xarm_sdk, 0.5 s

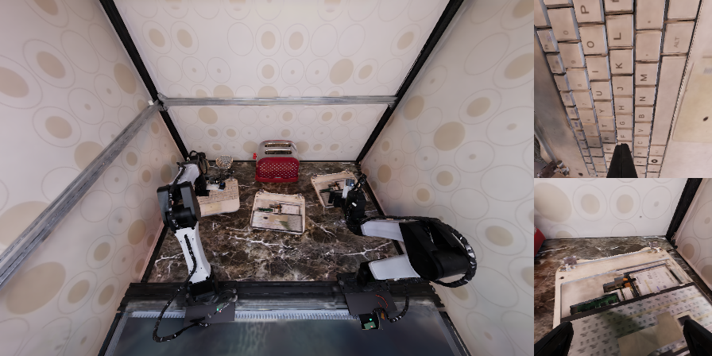R 377 -322 111, 90 -24 -37, -23 -97 9, 95. L 449 395 56, 10 7 -99, -99 -7 -11, 0. Camera -74 93 799, 64 -4 -77, -6 -100 0
right.set_servo_cartesian([376.8, -321.8, 111.2, 166.7, -67.8, -0.7])
right.set_gripper_position(846)
left.set_servo_cartesian([448.8, 395.1, 56.1, -173.9, 3.6, -85.5])
left.set_gripper_position(0)

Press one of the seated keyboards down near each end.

right.set_servo_cartesian([376.9, -321.8, 111.5, 166.8, -67.8, -0.8])
left.set_servo_cartesian([461.1, 304.1, 85.7, -170.7, -2.6, -84.3])
